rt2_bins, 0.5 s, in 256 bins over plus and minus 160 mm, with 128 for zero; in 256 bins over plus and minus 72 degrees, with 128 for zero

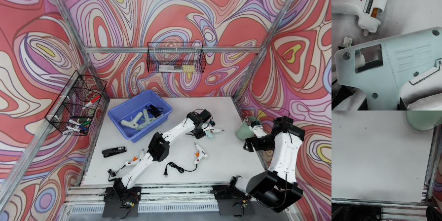R 181 -412 196, 20 2 -98, 8 -100 0, 93. L 334 -171 59, 11 -33 -94, -95 -32 0, 30. Camera -120 65 886, 63 -1 -77, -2 -100 0

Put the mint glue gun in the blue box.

0 128 128 128 128 128 128 0 128 128 129 128 128 128 255
